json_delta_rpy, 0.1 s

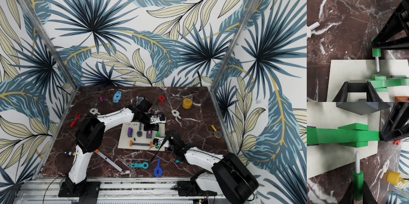R 276 -180 43, 71 13 -70, 70 -4 71, 14. L 328 -102 65, -6 -64 -77, -100 6 2, 28. Camera -113 -65 890, 62 -1 -79, -1 -100 1

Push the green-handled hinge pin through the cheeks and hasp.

{"right": {"grip": 0.00}, "left": {"rotation": {"roll": 0.0, "pitch": 0.2, "yaw": -0.1}, "grip": 0.16}}
